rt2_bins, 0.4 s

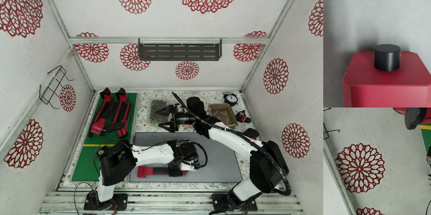R 305 49 268, 15 96 -25, -33 -19 -92, 70. L 139 -34 30, -1 -9 -100, -100 1 1, 33. Camera -133 32 892, 63 1 -77, 0 -100 -1

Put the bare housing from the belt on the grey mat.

0 128 128 128 128 128 128 64 127 128 128 128 128 128 255
